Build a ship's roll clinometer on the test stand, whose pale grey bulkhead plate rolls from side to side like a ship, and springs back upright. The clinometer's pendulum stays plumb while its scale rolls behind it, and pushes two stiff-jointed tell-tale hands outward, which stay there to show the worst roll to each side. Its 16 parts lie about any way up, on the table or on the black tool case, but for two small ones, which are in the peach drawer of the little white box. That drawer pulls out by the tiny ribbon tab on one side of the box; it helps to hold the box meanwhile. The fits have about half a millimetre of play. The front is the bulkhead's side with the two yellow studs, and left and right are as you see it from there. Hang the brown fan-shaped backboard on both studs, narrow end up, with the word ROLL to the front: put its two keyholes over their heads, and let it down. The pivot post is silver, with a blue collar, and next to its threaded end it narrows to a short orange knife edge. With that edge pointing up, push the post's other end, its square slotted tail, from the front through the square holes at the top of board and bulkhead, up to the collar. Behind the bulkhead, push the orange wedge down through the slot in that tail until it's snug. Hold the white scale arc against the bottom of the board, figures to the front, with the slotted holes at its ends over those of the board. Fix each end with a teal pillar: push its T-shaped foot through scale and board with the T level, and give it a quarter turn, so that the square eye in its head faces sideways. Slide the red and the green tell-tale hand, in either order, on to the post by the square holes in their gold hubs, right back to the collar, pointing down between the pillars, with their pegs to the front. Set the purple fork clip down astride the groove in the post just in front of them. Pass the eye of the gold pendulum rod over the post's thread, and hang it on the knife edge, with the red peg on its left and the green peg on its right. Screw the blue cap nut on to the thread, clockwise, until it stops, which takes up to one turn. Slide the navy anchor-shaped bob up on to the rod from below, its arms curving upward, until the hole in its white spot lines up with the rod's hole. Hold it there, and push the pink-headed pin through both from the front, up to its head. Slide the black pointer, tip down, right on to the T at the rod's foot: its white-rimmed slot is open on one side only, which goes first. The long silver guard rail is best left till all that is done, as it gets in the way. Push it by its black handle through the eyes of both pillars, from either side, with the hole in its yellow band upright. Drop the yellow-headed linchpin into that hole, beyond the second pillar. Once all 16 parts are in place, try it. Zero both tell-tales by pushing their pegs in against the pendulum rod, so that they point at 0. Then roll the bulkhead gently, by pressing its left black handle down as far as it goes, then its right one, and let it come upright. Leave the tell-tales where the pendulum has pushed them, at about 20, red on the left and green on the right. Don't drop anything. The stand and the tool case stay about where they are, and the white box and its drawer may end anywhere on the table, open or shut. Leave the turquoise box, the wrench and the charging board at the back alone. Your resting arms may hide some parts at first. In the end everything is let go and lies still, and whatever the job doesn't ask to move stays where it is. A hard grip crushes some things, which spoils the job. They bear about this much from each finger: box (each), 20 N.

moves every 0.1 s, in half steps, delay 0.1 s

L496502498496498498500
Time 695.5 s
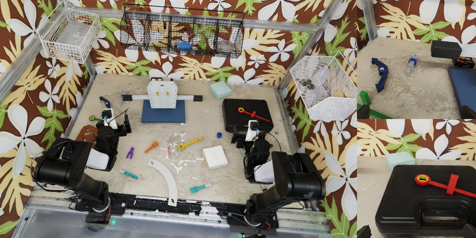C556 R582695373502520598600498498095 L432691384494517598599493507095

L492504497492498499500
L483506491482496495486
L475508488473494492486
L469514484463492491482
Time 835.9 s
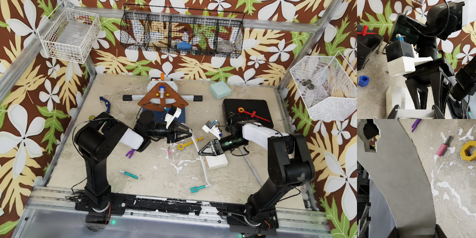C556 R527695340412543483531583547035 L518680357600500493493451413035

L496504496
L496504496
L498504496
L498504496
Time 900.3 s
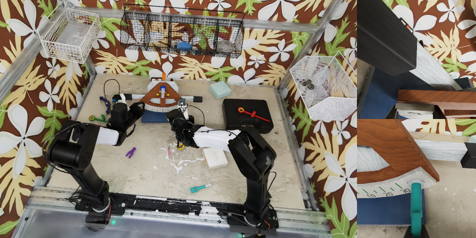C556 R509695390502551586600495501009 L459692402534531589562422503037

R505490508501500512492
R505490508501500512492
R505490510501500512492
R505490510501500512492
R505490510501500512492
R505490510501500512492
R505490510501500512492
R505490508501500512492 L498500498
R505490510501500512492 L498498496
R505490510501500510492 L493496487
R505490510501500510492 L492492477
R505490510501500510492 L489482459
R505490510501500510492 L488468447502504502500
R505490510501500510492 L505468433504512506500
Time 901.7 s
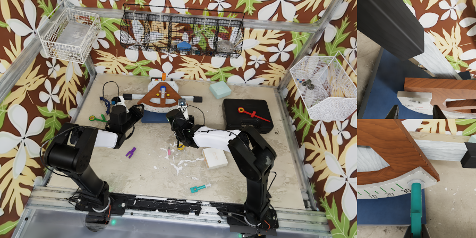C556 R509695390502551586600495501009 L458691397534531589563422503037

R505490510501500512492 L524478424505520512500
R505490510501500510492 L534494427503522516500
R505490510501500510492 L546500424504528520500
R505490510501500510492 L552500424506530524500
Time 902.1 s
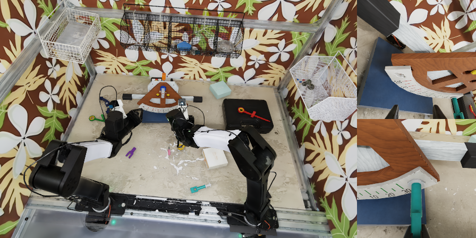C556 R509695390502551586600495501009 L461687386540530587566425495037

R505490510501500510492 L550500426506530524500
R505490510501500510492 L552500426508532525500
R505490510501500510492 L550504426508530527500
R505490510501500510492 L546506426506528528500
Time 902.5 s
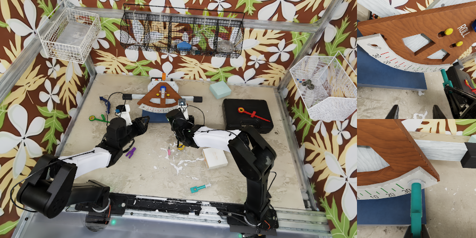C556 R509695390502551586600495501009 L470685375551529581570432480037

R505490510501500510492 L544506426506528528500
R505490510501500510492 L540508427506526528500
R505490510501500510492 L538512429506524528500
R505490510501500510492 L538514427506524530500
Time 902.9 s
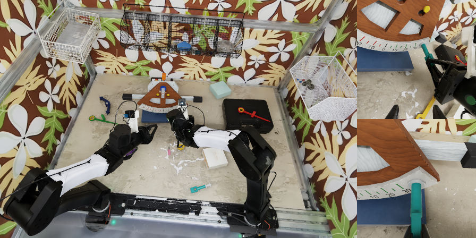C556 R509695390502551586600495501009 L479683363561531573572440465037

R505490510501500510492 L538514429506524530500
R505490510501500510492 L535512433506522530500
R505490510501500510492 L535510433508522529500
R505490510501500510492 L535504433510524529500
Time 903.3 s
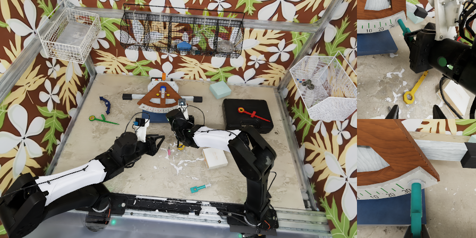C556 R509695390502551586600495501009 L487685351568536564572450452037

R505490510501500510492 L533496441512522525500
R505490510501500510492 L534496443514522525500
R505490510501500510492 L536502443516524525500
R505490510501500510492 L530504451516522521500
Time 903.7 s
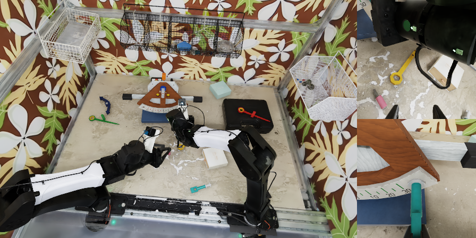C556 R509695390502551586600495501009 L494687339573542554568461439037

R505490510501500510492 L529516456516522521500
R505490510501500510492 L528526454516526521500
R505490510501500510492 L527522458516524519500
R505490510501500510492 L528526454515526517500
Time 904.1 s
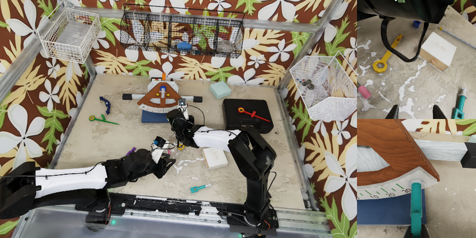C556 R509695390502551586600495501009 L499692330575549545562471427037

R505490510501500510492 L532528451517528517500
R505490510501500510492 L529526456515524515500
R505490510501500510492 L528530454517526517500
R505490510501500510492 L530530451517528515500
